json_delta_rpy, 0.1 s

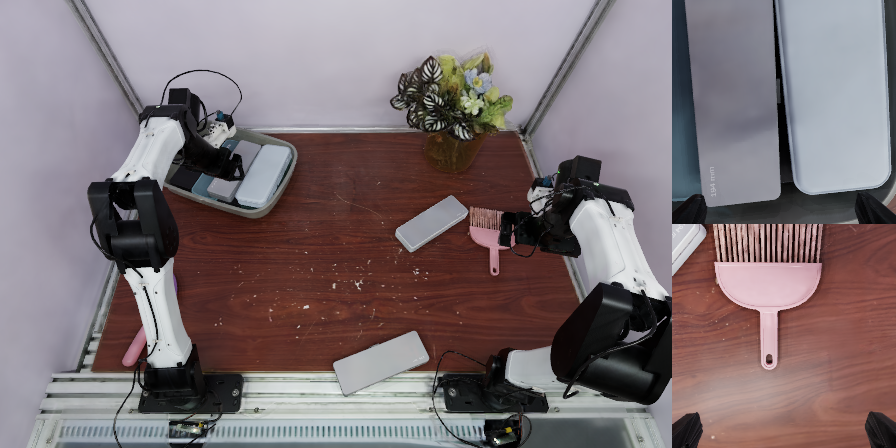R 278 -392 143, 25 -5 -97, -19 -98 0, 94. L 491 288 122, 27 -23 -94, -37 -92 12, 86. Camera -111 10 846, 53 0 -85, 0 -100 0

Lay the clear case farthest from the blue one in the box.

{"left": {"position": {"x": -7.2, "y": -7.1, "z": -0.7}, "rotation": {"roll": 0.2, "pitch": -0.6, "yaw": -1.0}, "grip": 0.93}}
